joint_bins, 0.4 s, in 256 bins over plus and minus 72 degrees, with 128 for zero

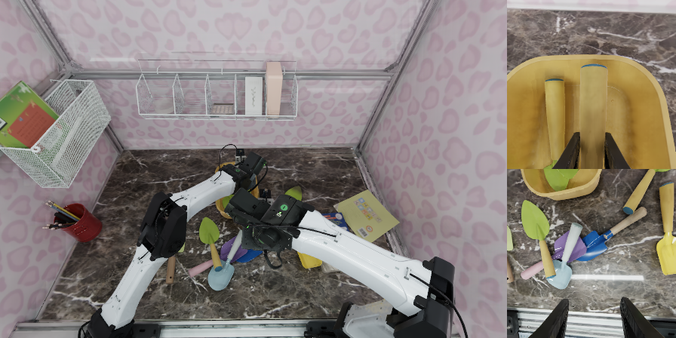R joints 54 84 79 -69 11 56, 206 -76 201, 30 11 -95, -4 -99 -12, 50. L joints -40 145 125 -40 -31 -36, 516 -11 62, 65 12 -75, 11 -99 -6, 21. Camera -45 -59 803, 64 -1 -77, -1 -100 0

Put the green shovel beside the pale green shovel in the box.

128 128 128 128 128 128 139 128 129 122 134 128 128 0
